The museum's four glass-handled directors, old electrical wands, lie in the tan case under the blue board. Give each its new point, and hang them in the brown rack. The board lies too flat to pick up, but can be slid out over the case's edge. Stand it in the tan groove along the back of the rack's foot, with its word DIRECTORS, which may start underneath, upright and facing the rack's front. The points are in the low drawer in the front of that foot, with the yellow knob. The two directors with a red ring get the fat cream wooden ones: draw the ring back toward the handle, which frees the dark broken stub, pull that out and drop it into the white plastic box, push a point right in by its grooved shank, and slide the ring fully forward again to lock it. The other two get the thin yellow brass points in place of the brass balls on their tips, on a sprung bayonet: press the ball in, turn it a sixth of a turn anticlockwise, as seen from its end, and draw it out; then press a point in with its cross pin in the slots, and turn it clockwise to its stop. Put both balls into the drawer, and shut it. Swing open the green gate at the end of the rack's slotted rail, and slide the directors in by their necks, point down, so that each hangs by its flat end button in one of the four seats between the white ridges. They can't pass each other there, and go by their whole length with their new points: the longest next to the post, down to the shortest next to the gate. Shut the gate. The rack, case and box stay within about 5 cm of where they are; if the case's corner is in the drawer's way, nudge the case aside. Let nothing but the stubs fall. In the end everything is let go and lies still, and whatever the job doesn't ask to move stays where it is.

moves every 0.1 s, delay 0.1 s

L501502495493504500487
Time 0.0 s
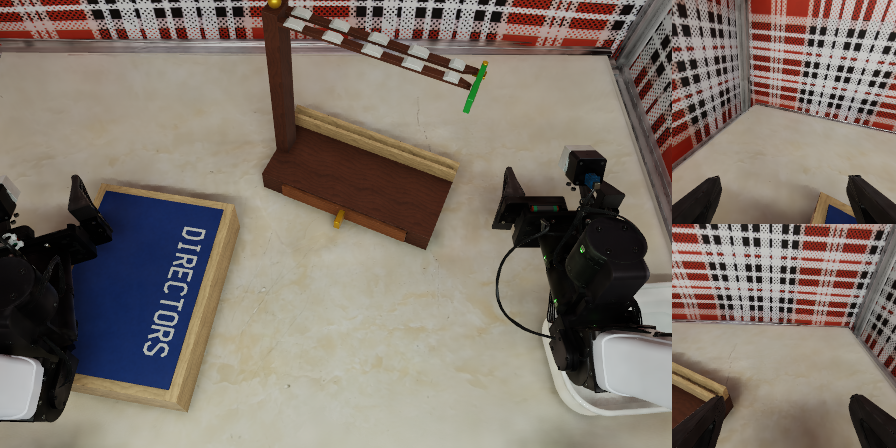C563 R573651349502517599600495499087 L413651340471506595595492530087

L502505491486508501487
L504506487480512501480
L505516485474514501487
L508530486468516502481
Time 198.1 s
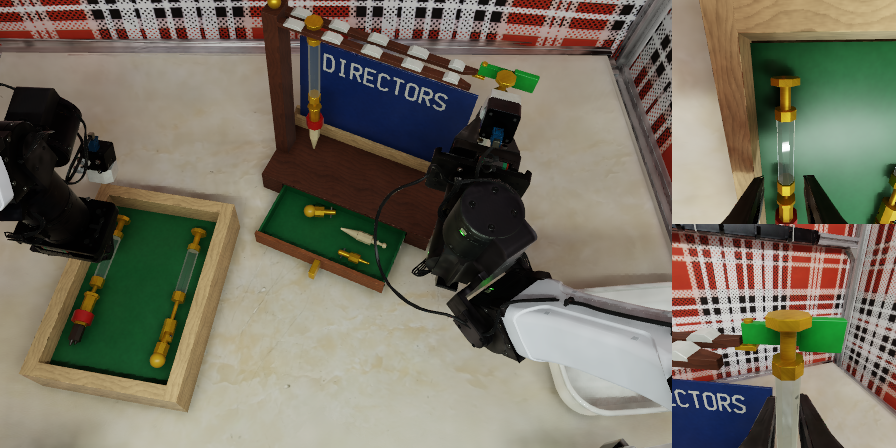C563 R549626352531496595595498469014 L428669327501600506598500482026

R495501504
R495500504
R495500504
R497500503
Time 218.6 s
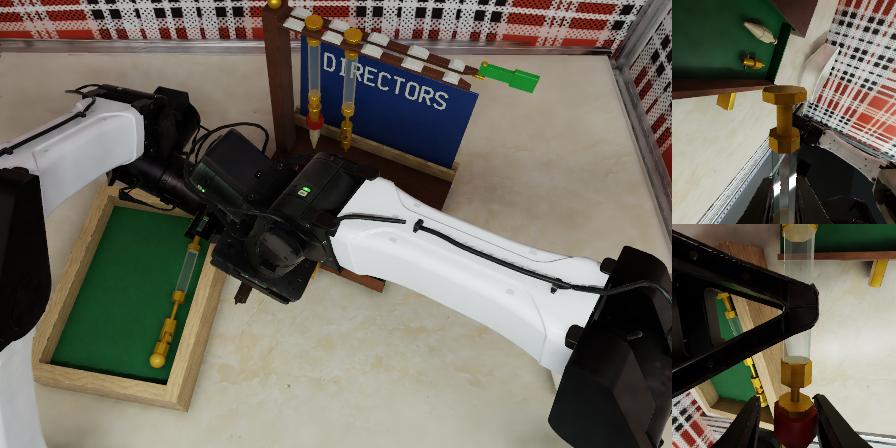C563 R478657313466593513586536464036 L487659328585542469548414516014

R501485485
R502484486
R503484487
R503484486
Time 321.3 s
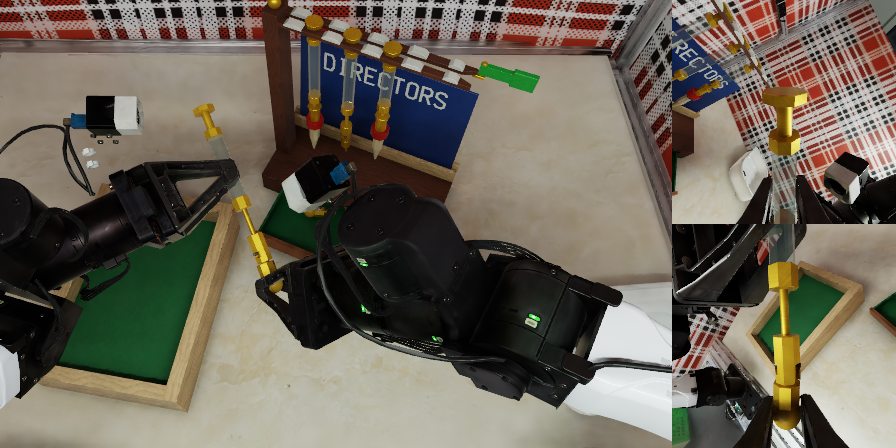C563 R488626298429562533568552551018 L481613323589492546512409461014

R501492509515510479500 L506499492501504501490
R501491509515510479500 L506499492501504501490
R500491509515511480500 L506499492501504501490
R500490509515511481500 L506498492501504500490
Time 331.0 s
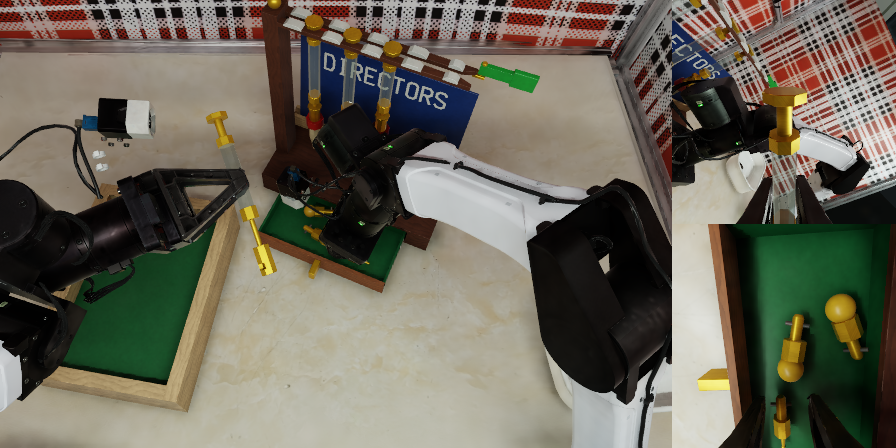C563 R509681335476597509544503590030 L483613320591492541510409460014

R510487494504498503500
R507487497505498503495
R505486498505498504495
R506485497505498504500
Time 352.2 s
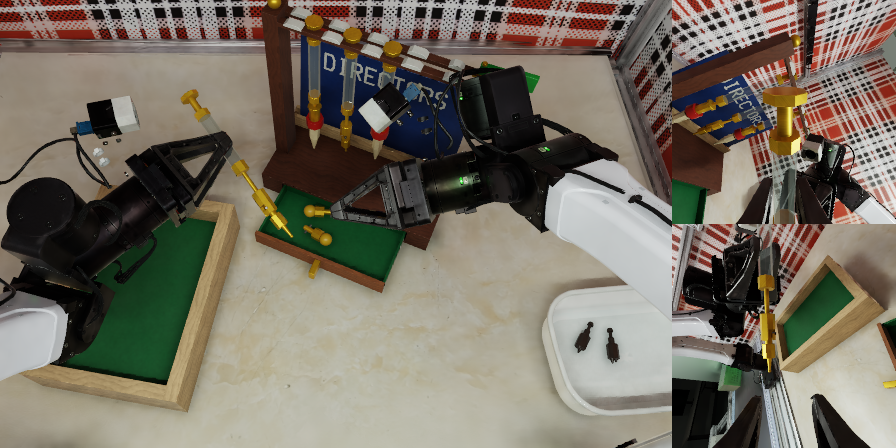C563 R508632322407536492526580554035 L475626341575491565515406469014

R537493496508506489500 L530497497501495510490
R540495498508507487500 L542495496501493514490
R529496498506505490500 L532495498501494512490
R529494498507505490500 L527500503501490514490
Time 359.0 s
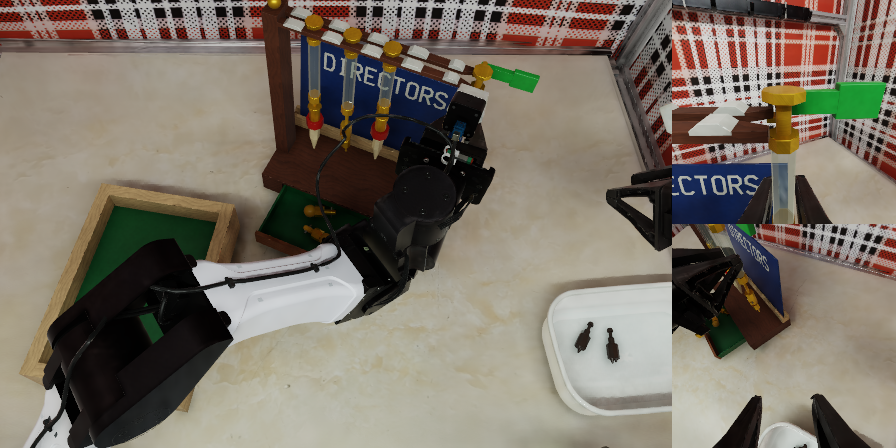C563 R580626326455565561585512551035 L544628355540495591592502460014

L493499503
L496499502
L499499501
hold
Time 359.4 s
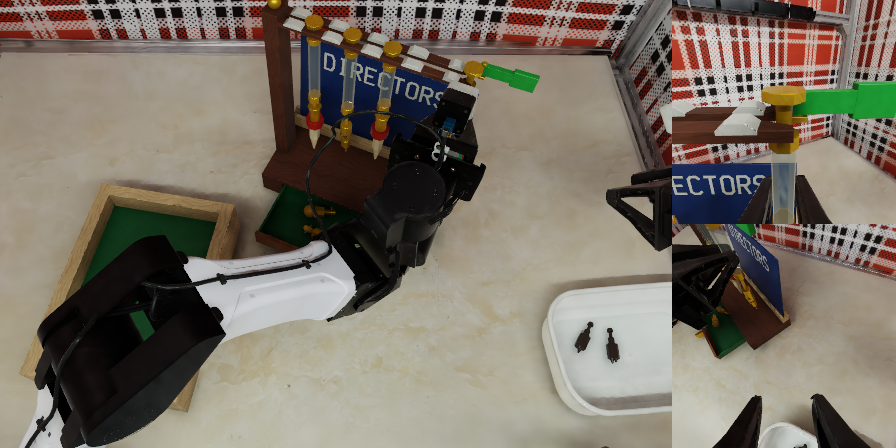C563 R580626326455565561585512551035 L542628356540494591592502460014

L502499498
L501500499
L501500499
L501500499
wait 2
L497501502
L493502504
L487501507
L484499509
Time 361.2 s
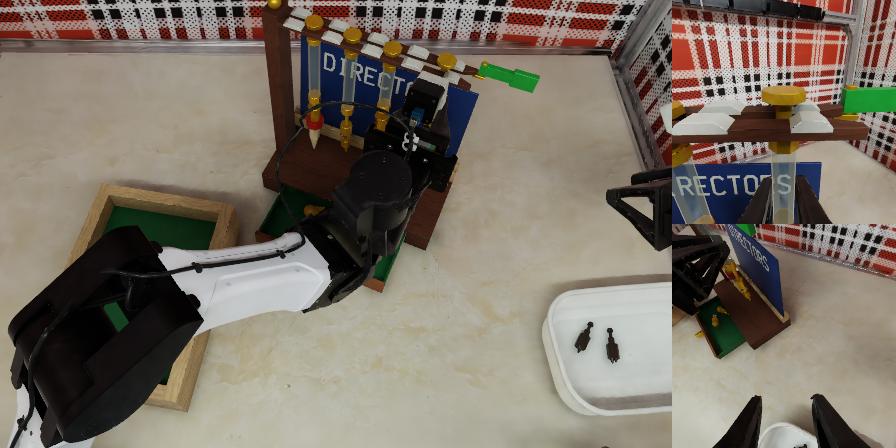C563 R580626326455565561585512551035 L535628359541494591591502459014

L495499504
L497499503
L497499503
L497499503
L497499503
L498499502
L498499502
L498499502
L498499502
L498499502
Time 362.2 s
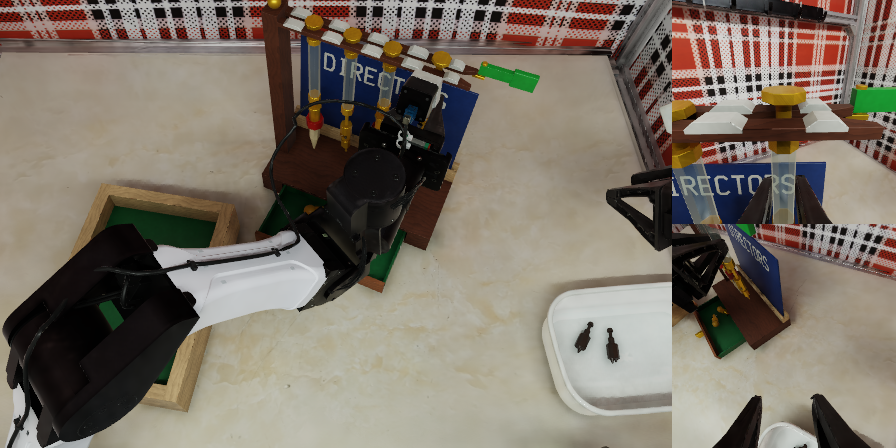C563 R580626326455565561585512551035 L534628360542494591591501458014

L498499502
L498499502
L498499502
L498499502
L498499502
L498499502
L499499501
L499500501
L499500501
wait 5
L497500501
L495499501
L496500501
L496500501
L498503500
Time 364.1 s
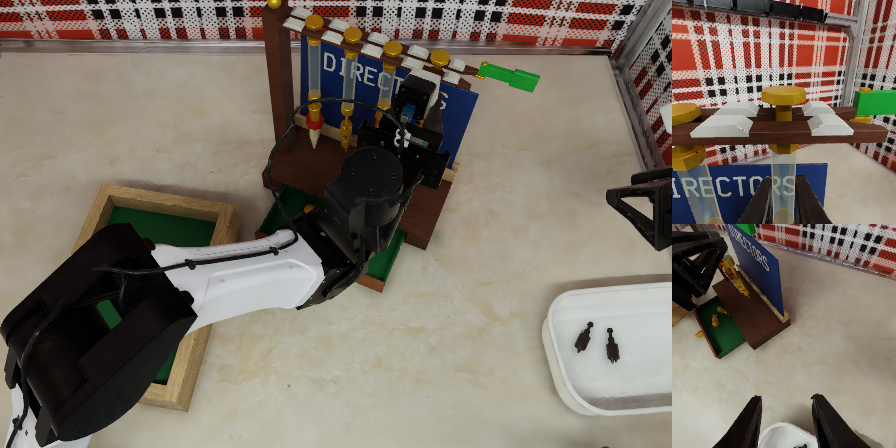C563 R580626326455565561585512551035 L533628360541494591591501458014

L499506499
L499508499
L499510500
L500511499
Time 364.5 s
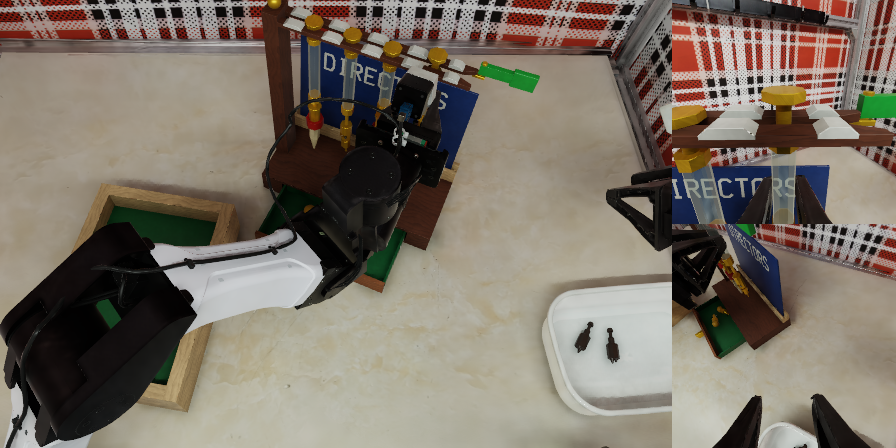C563 R580626326455565561585512551035 L532627361541493591591500459014

L501512498
L502512498
L502512497
L503512497498500502519
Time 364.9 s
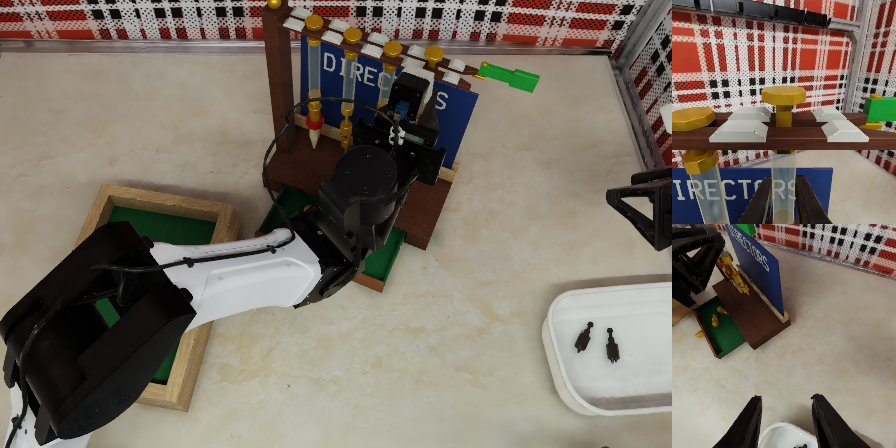C563 R580626326455565561585512551035 L532627361541492591591500459014

L503512497498500502519
L504512497498501502516
L507515495497502504500
L508516495497502504500
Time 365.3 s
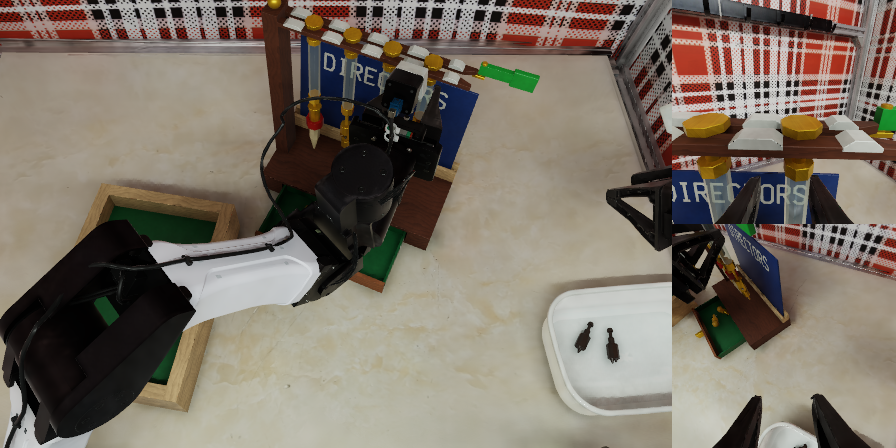C563 R580626326455565561585512551035 L530626362539491592592498461031

L507515495497502504500
L505513497498501504500
L505513498498501504500
L505510498498501503500
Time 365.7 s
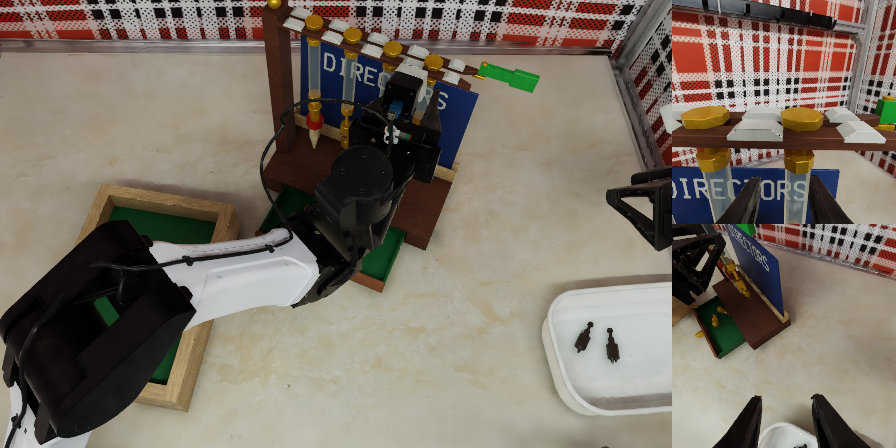C563 R580626326455565561585512551035 L530627361539492592592499461031

L505508498
L504507499
L502505500
L501504501
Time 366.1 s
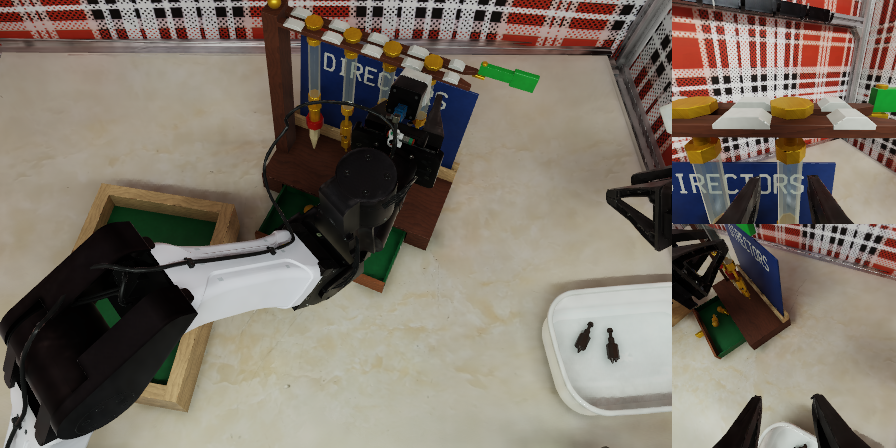C563 R580626326455565561585512551035 L531629361540494591592500460031

L501504501
L501503501
L500503501
hold
hold
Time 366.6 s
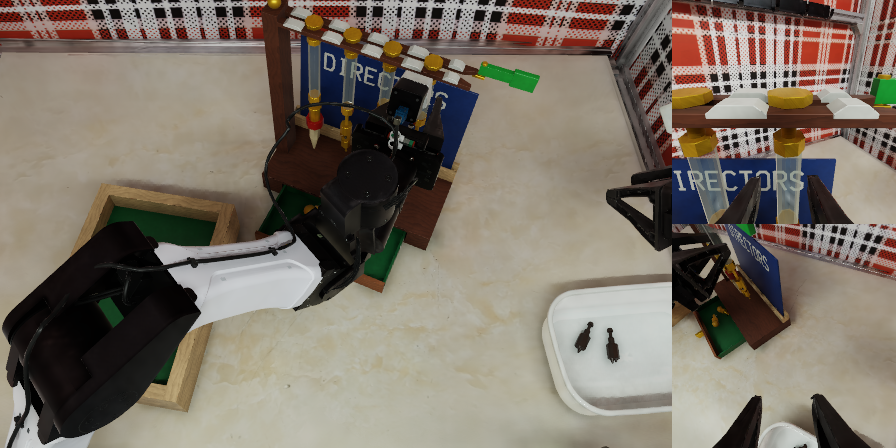C563 R580626326455565561585512551035 L531630361540494592592500460031

hold
R492491509505496501500 L495500489
R483482518509492503500 L490501479
R484481519510493503500 L490499478
R479472524514490504509 L486486475500500498500
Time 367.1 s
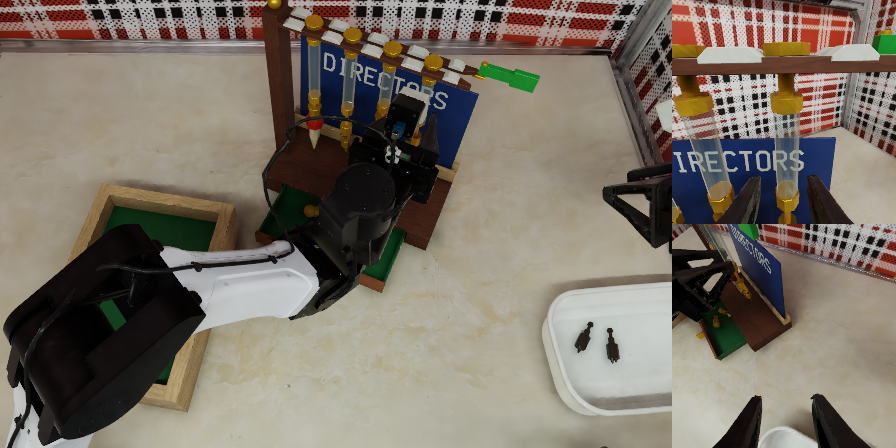C563 R578625329451563560583512555035 L530640357541501591591504459031

R477464528517489505509 L482470475501500495500
R480466525515490505505 L481465480502499494500
R478465526516489505505 L481475482496500497500
R476464527517489506505 L479490482490502501500
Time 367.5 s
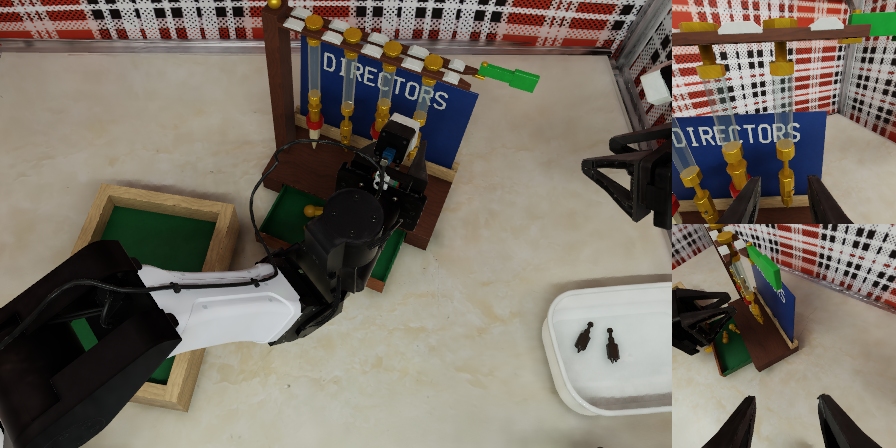C563 R573620335444555562578509562046 L527636350542502591591503458031

R479467523515490505500 L482497485490502503500
R478470524514491505500 L481502484486503505500
R477472525514492504500 L480508483483504507500
R473479527512493503500 L474518479478504509500
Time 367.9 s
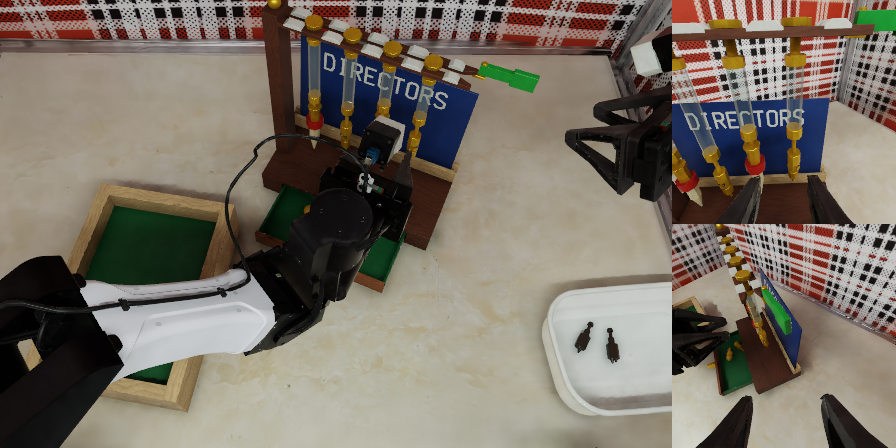C563 R566615342436546562572506569048 L521639345543517589590503456031

R473486528509495502500 L472522477477504510500
R482488521507498502500 L470528478477502509500
R492490514506500501500 L468535478477501510500
R499490509505501500500 L474530481482500508500
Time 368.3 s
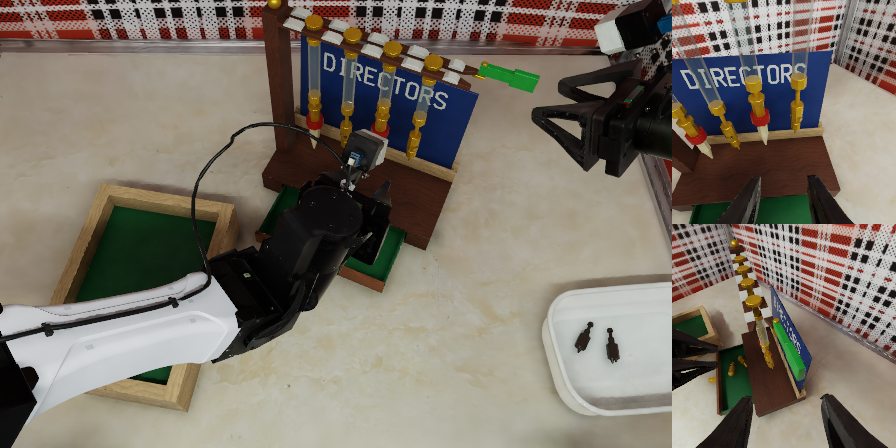C563 R560614347432542560568504573048 L516645339543537582588502453031

R500492506504501500500 L475529481484499506500
R499494505503500500500 L475527482486498505500
R499494504 L474525482487497504500
R499495503 L474524483488496503500
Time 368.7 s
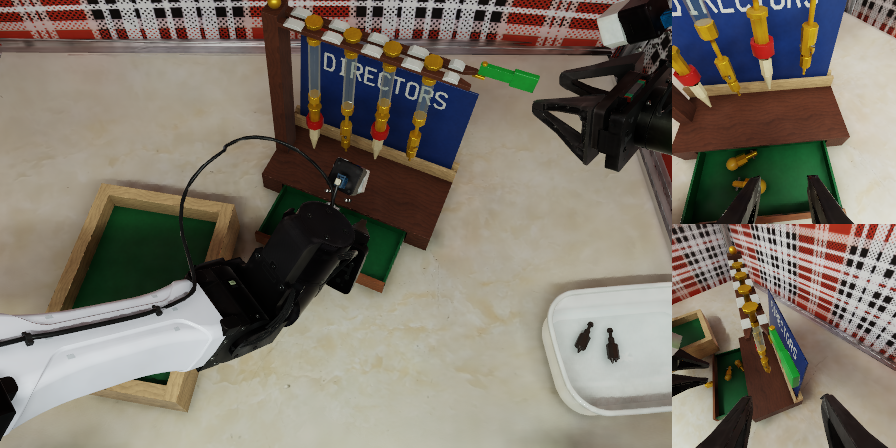C563 R560612348432540562568503573048 L508660332538557573588503452031

R499496502 L475525483488495503500
R499497502 L475526483489494503500
R499498501 L480516488492495501500
R499498501 L483517491493495501500
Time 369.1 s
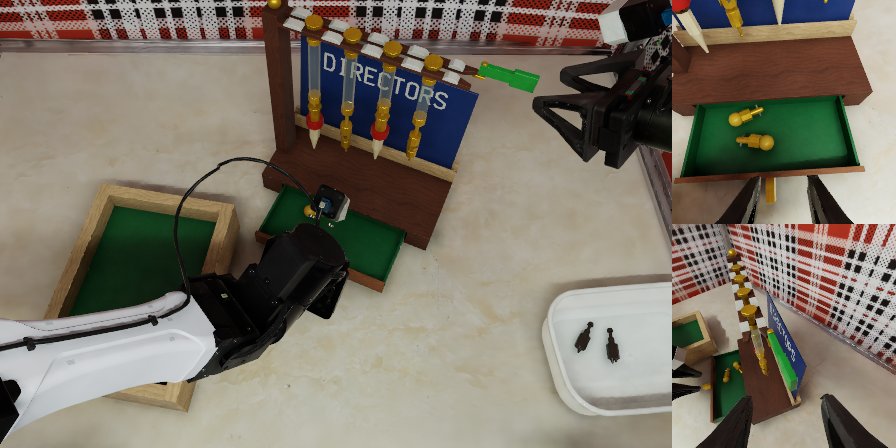C563 R560612348432539562568502573048 L501670326531567567589503455031

R500497500 L486516493494496500500
R500497500 L487518494495496500500
R500498500 L487520494495496501500
L491518499496497500500
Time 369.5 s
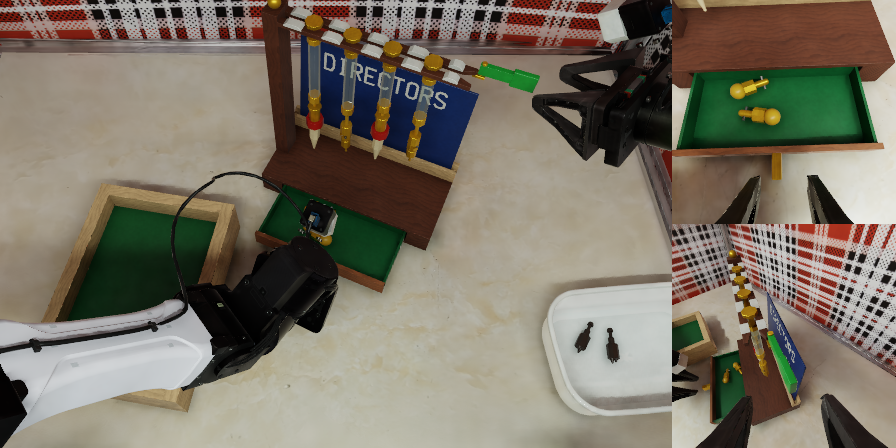C563 R559611349432539562568502573048 L499675324529571564590502457031

L495514503498497499500
L498510505
L498508505500498498500
L498506505
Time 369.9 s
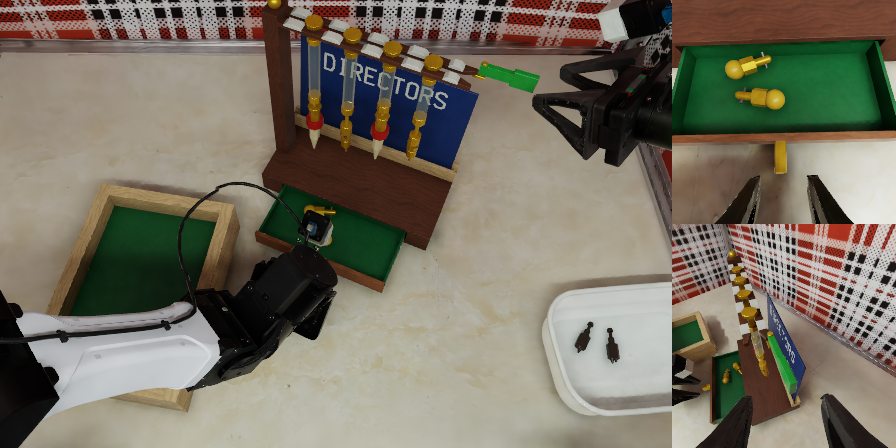C563 R559611349432539562568501573048 L497681323527574562591503458031

L498506506501498498500
L498506506
L498505505
L498501505
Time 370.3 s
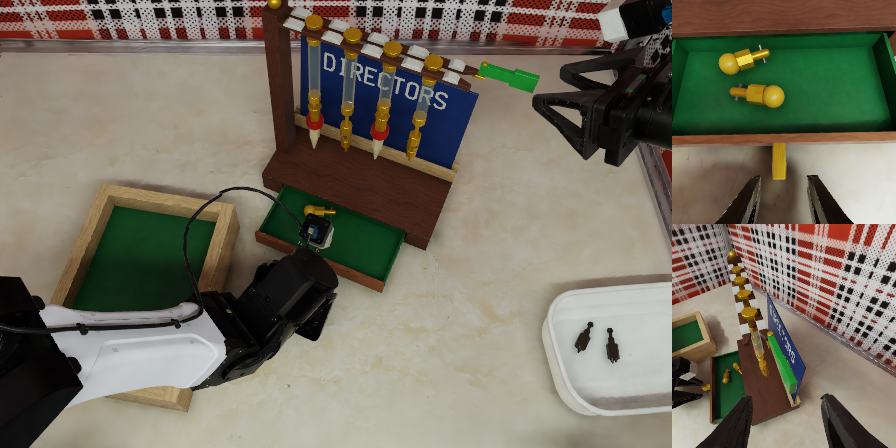C563 R559611349432539562568502573048 L498684324527574562591503458031

L498498505
L497497504
L497498504
L497498504
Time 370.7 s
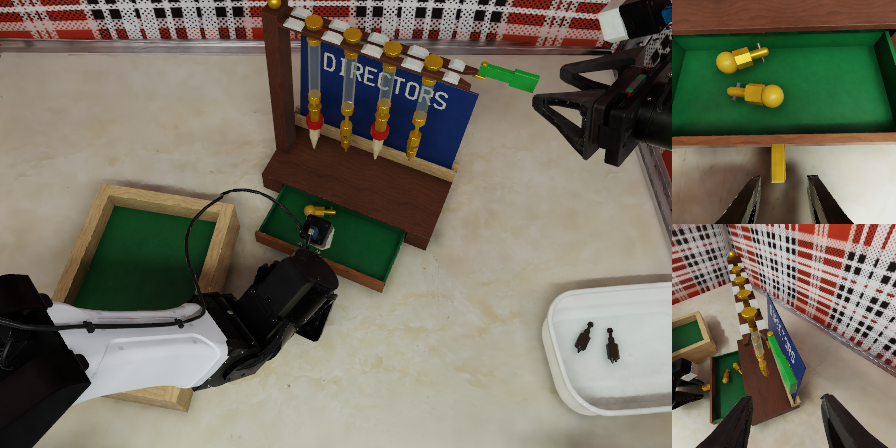C563 R559611349432539562568502573048 L498684324527573563591502458031

L497498503
L498499502
hold
hold
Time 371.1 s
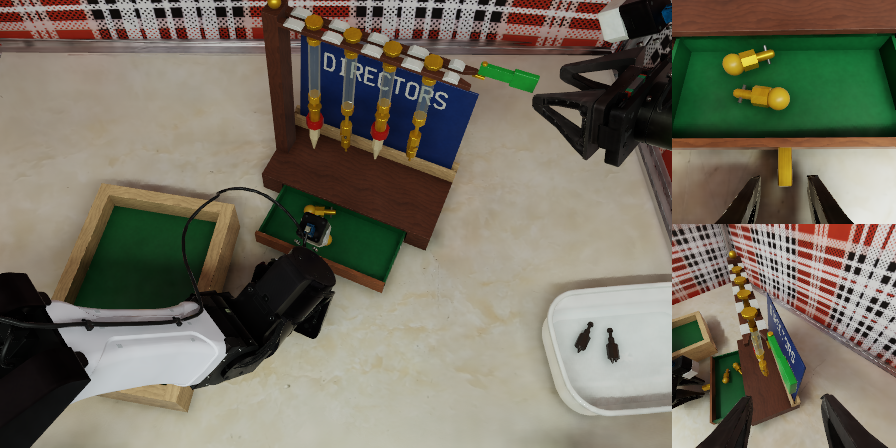C563 R559611349432539562568502573048 L497684325527573563591502459031

hold
R491505503 L503501507
R483509507 L508504514
R480511510 L511504521
R485513512 L516501525
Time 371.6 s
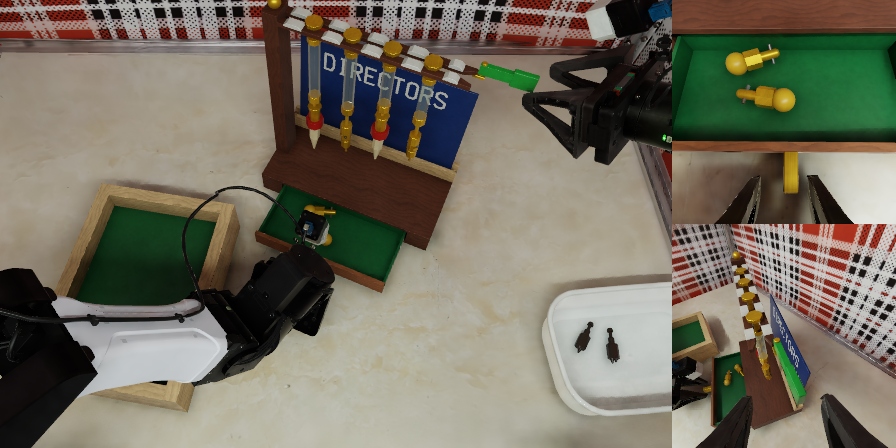C563 R554612349431539561566501575048 L497686327525574563592502461031

R492511508499503500500 L519495528
R494509502500503500500 L520494530501503499500
R493507494500509500500 L521494533501503499500
R492504488500515500500 L522495533501503499500
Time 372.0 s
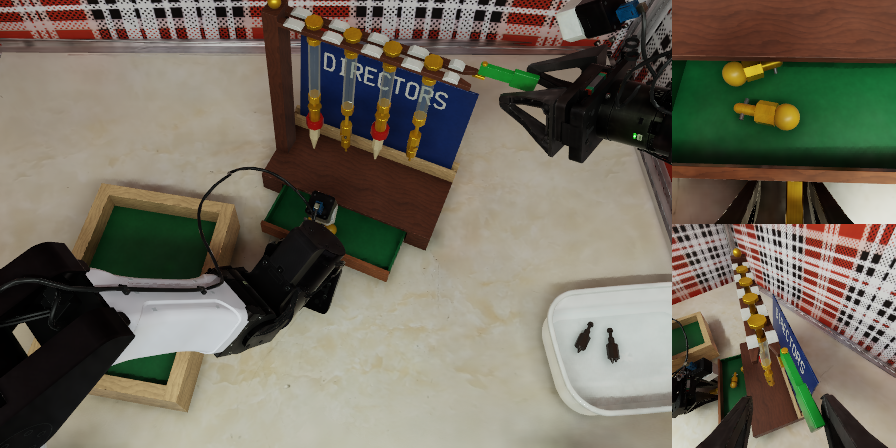C563 R551616351433541562568502573048 L501687336525574563592501462031

R490498485502521500500 L521495531501503499500
R490493487503525501500 L520495528
R492494493503528501500 L517495522501503500500
R494495499502530502500 L514496517
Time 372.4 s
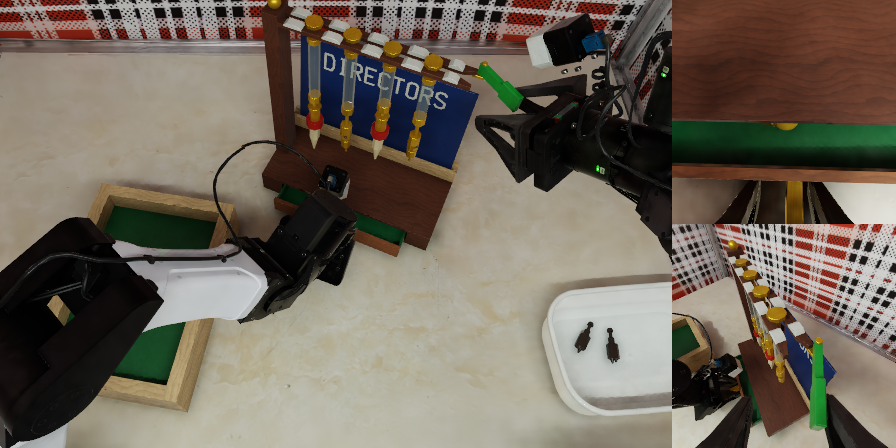C563 R545616344443542570578501563048 L504687344525573563593501462031

R496496502502531502500 L512496512
R497497504502533502500 L511496510
R499497505503533502500 L511496511
R500497506503534502500 L512496513
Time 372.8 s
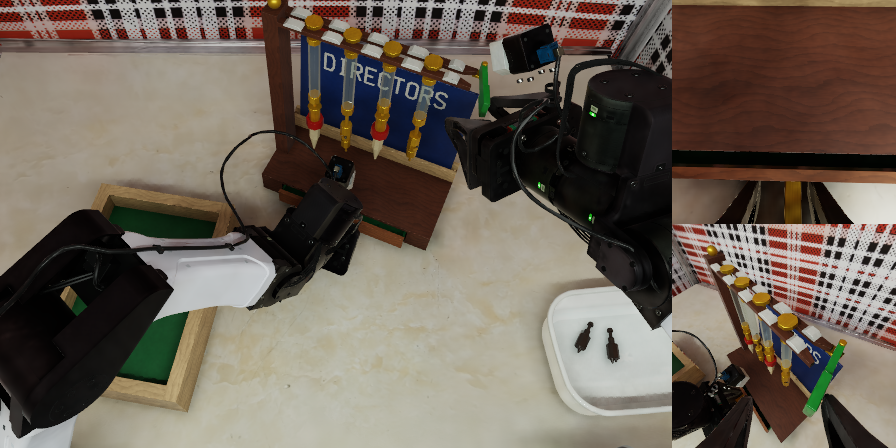C563 R537616342464543583591499541048 L506687347525574563592501462031

R501497510504534502500 L511496511
R500497512504534502500 L509496508
R502492513505528502500 L508496505
R502490511505521503500 L507496504
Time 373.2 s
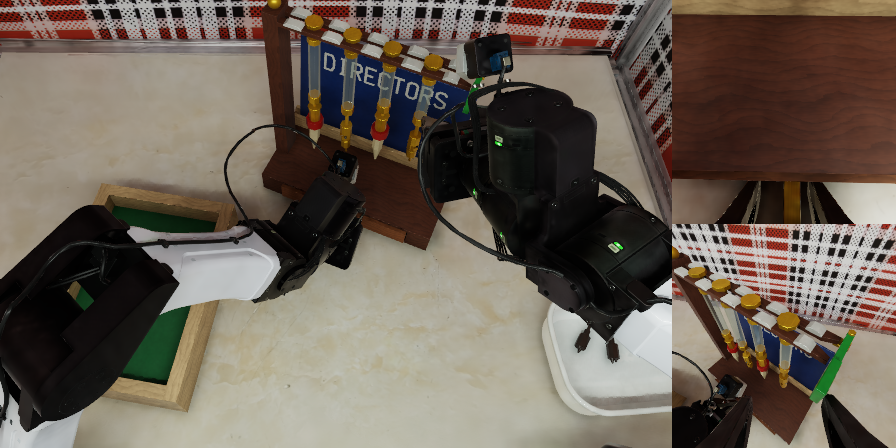C563 R534617343486544589598496518048 L507687349526574563592501461031

R500490509505513504500 L507496504
R498490507505508505500 L507496504
R497489506505504505500 L504493500
R497490505504502504500 L502489496
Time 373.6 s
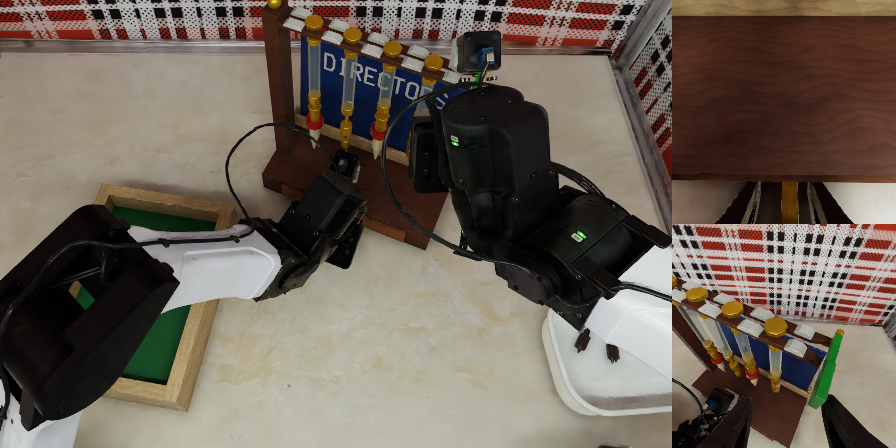C563 R534617344498543590600495505048 L507687349526574562592502460031

R496490505504501504500 L500485492
R496490504504501504500 L498483489
R496490504504500504500 L497483488
R496490504504500504500 L496484490
